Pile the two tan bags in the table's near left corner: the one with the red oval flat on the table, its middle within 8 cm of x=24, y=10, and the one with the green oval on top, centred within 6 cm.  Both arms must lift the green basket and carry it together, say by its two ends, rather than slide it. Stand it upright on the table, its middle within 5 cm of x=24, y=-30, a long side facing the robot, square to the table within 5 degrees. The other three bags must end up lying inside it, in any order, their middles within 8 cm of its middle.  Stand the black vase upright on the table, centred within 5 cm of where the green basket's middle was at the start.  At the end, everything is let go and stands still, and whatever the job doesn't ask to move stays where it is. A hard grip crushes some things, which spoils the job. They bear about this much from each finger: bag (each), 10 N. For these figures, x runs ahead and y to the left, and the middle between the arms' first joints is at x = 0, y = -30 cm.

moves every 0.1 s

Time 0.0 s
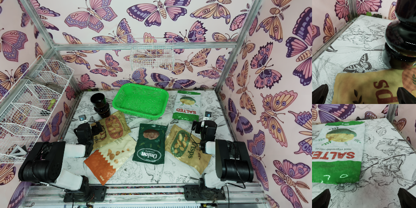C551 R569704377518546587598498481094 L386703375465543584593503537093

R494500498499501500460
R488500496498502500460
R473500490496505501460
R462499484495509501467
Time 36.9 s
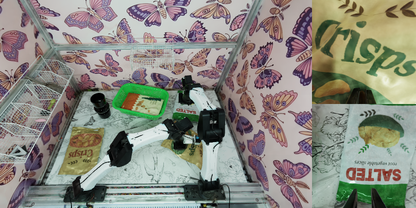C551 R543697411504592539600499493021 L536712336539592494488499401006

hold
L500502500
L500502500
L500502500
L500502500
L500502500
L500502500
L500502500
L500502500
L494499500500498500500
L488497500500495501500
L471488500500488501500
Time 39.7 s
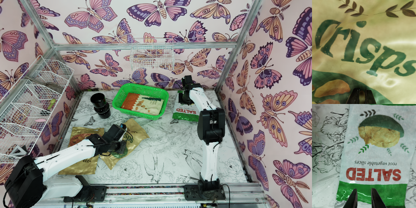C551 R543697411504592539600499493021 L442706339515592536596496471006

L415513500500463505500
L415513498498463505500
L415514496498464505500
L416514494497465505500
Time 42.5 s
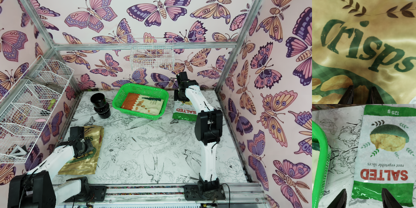C551 R532686413502589545600501492050 L387714340480592533586501551021

R436493490494515499500 L510442520503505501500
R446512488490516497500 L519433536505509502529
R459524486488517496500 L527436543504512503529
R483536485487515494500 L533450550503514504514
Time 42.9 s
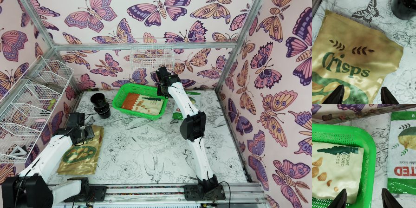C551 R508679415502588548599507485050 L393694354482588543592500540049

R500540486488513493500 L534459554503516504500
R512537486488510492500 L534464559504516504500
R512528491491507493500 L535462564506517505500
R509526494493505494500 L536461568507518505500
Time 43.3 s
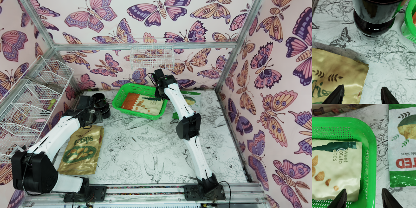C551 R507683412506590543597504478050 L405683375486585550597502524049

R508525495494504494500 L536461569507519505500
R508524496494503494500 L534463571506519504500
R508517498496503495500 L535465571504519504500
R506512499497502497500 L534479573503521504500
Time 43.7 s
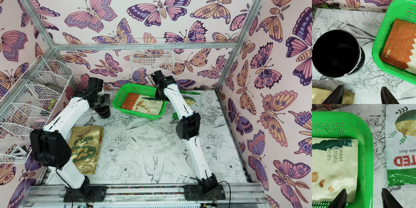C551 R509686412510591540597500476050 L415671400491580559600506507049

R504512499497502497500 L532492573501522504500
R502510498498501498500 L526515570500523503500
R501506499 L522530569499523502500
L517540560499522501500
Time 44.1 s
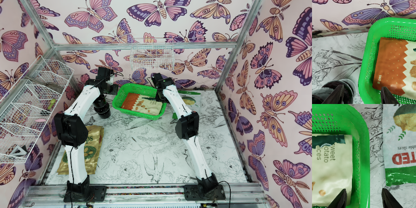C551 R510692411513593535597496475050 L423677425500579561599510487049

R499490502503500502500 L512539556500519500500
R499489503503500502500 L509529538501515499500
R498489502503499502500 L510518524502511499500
R499489501 L510505510501508498500
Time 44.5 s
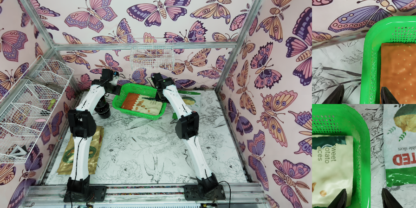C551 R509691411513592536597497475050 L424690436505581559596512476049

R499492500 L509494508503506498500
R499493499 L508491506503504497500
R499497500 L506495503502503497500
R499501499 L506496503501502497500
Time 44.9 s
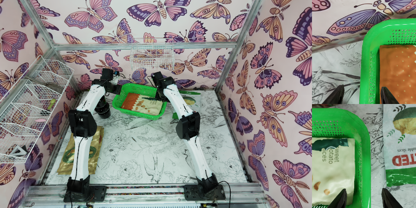C551 R509689411512591539597498474050 L424689437507580560596512473049

R500503499 L506496503501502498500
R499503499 L505496503501502498500
R499503499 L503500501
R499502499 L502504499
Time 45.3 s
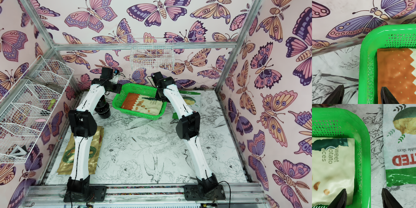C551 R509689411512592539597498475050 L426687438509578561595510472049

R500502499 L501505499
R500502499 L500503499
R500502499
hold
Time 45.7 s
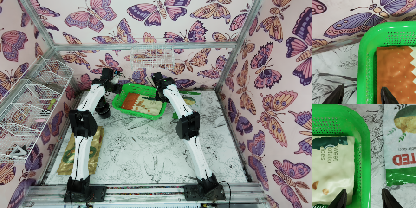C551 R509690411512592537597498475050 L426689438510579560595510472049

hold
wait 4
R501506501 L499506502
R502513502 L499513504
R503528506 L499528509
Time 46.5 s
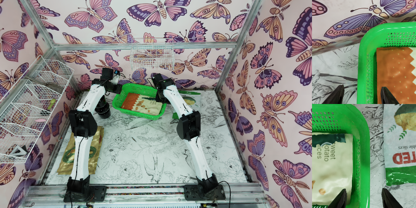C551 R510693410512593536597496475050 L426689439510579561595510472049

R503537512 L499544513
R501534514503501501500 L499547512
R499526515504501502500 L499541510
R496510514505500502500 L499521507
